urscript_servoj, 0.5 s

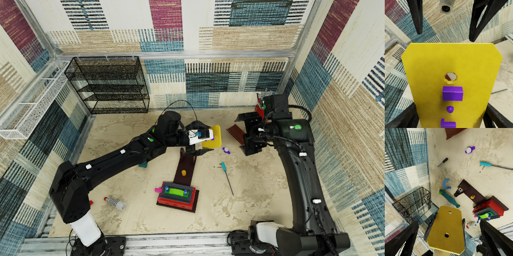R joints 2 72 92 -73 -20 82, 293 -238 333, 55 36 -76, -76 -16 -63, 90. L joints -46 101 84 -5 28 42, 313 -132 281, 22 -91 -34, -88 -3 -47, 80. Camera -122 -65 881, 63 0 -77, -3 -100 -2
servoj([0.0339, 1.2565, 1.6130, -1.2684, -0.3526, 1.4262]) # right
rq_move(9) # right
servoj([-0.8028, 1.7709, 1.4653, -0.0918, 0.4933, 0.7365]) # left
rq_move(36) # left

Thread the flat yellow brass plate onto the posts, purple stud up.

servoj([0.0297, 1.2569, 1.6050, -1.2709, -0.3410, 1.4154]) # right
rq_move(11) # right
servoj([-0.8914, 1.7103, 1.5802, -0.7025, 0.2499, 0.7526]) # left
rq_move(149) # left
